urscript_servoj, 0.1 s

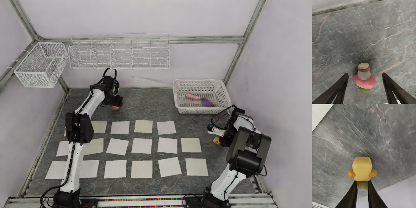R joints -27 104 69 -54 0 -80, 290 -450 35, 1 -1 -100, 80 -60 1, 20. L joints -11 149 139 -58 2 1, 580 191 43, 36 -11 -93, -23 -97 3, 75. Camera -109 -56 883, 63 -2 -78, -2 -100 1
servoj([-0.4694, 1.8218, 1.1992, -0.9372, 0.0063, -1.3939]) # right
rq_move(200) # right
servoj([-0.1885, 2.5995, 2.4306, -1.0047, 0.0412, 0.0237]) # left
rq_move(47) # left

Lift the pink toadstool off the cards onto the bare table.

servoj([-0.4699, 1.8465, 1.1687, -0.9055, 0.0013, -1.4040]) # right
rq_move(221) # right
servoj([-0.1754, 2.6297, 2.4083, -0.9795, 0.0180, 0.0261]) # left
rq_move(44) # left
